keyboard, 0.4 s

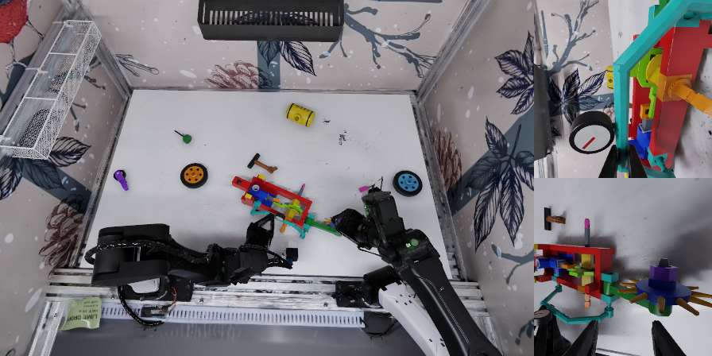R 194 786 260, -35 81 46, 79 52 -33, 45. L 1 814 285, 43 24 87, -11 97 -22, 9. Camera 908, -1 89 45, 100 1 0

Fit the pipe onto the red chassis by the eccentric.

R> a18 r63 w19 i2 q12 l5 x9 L> x9
